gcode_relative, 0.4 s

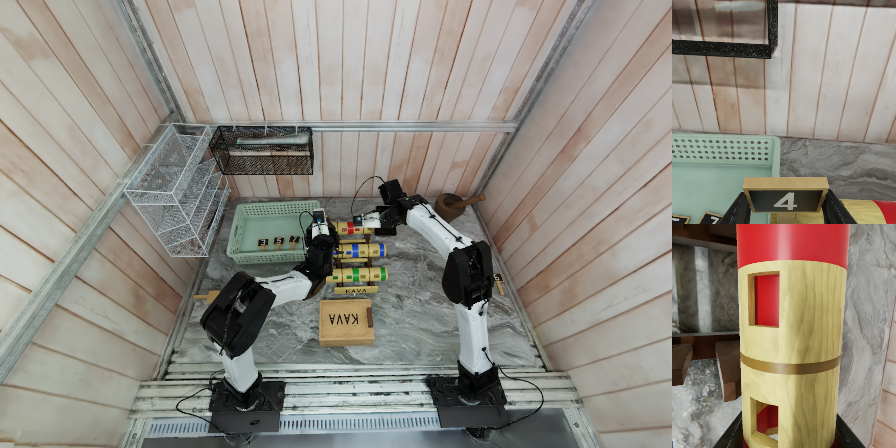R 501 -93 129, 40 27 -88, 91 4 42, 46. L 456 101 215, 100 4 -8, 5 -100 4, 43. Camera -118 62 904, 63 -1 -77, -2 -100 0

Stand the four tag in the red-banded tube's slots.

T1 G91 G1 X0.2 Y0.6 Z1.3 A0.1 B-0.7 C-0.1 S33.8
T2 G91 G1 X0.3 Y0.1 Z-0.2 A0.2 B0.0 C0.0 S31.5
